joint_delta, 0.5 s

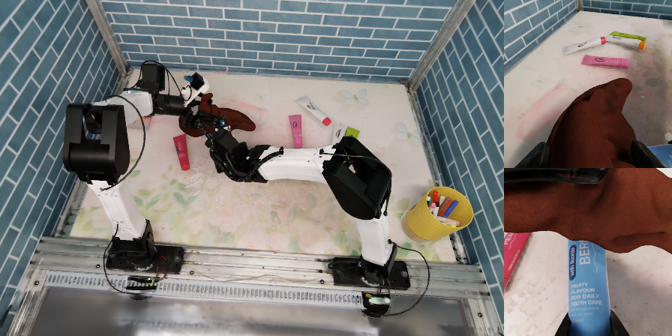R joints 61 117 78 -8 27 25, 317 115 84, 68 31 -66, 43 -90 2, 27. L joints 1 106 70 -18 59 51, 421 167 151, 31 -85 -42, -94 -34 -1, 66. Camera -180 18 830, 51 2 -86, 6 -100 2

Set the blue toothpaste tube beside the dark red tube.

R499500498509503497483 L518586604446505515466
